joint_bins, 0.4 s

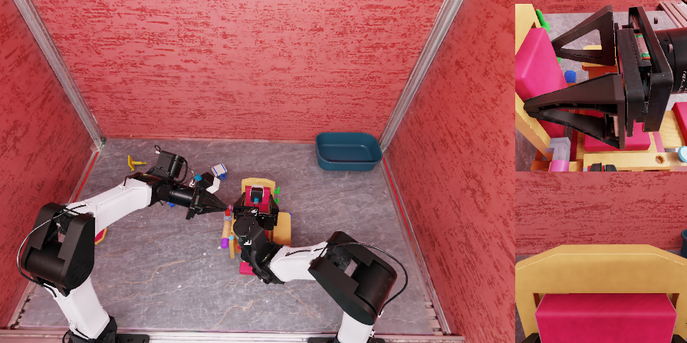R joints 52 101 42 46 54 11, 366 -67 157, 99 -6 -12, -7 -100 0, 70. L joints -18 104 71 -25 64 54, 327 32 162, -8 -93 -37, -100 8 1, 0. Camera -117 -55 872, 63 -1 -78, 1 -100 2

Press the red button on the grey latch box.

128 128 128 128 128 128 169 128 127 127 130 127 127 0
